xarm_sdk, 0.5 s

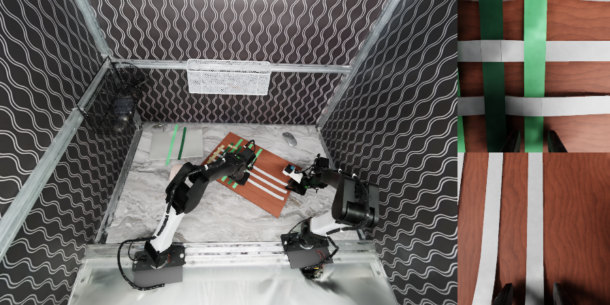R 259 -312 28, 36 45 -82, 77 -64 -1, 34. L 316 -62 26, 21 -18 -96, -64 -77 0, 24. Camera -142 83 885, 59 -11 -80, -12 -99 4
right.set_servo_cartesian([258.6, -311.7, 27.9, -179.1, -34.9, 49.8])
right.set_gripper_position(311)
left.set_servo_cartesian([315.6, -62.3, 25.7, -180.0, -16.2, -39.6])
left.set_gripper_position(223)

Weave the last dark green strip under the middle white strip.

right.set_servo_cartesian([257.3, -310.7, 41.4, -178.9, -34.7, 49.6])
right.set_gripper_position(313)
left.set_servo_cartesian([322.3, -48.2, 59.2, -179.9, -15.7, -38.1])
left.set_gripper_position(214)
